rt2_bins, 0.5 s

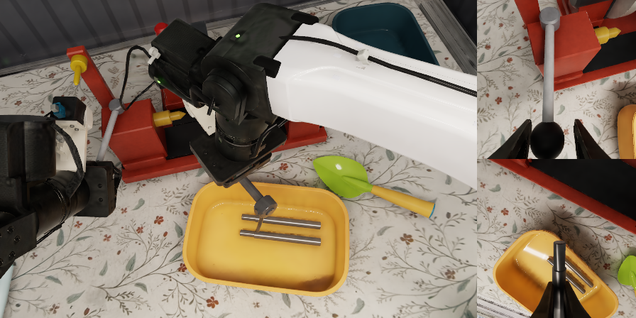R 306 -24 153, 13 12 -98, 40 -91 -6, 12. L 352 172 139, 60 -17 -78, -28 -96 -1, 46. Camera 61 -12 625, 48 -4 -88, -22 -97 -8

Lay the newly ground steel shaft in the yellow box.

0 132 133 130 162 138 65 255 101 124 153 122 114 116 104
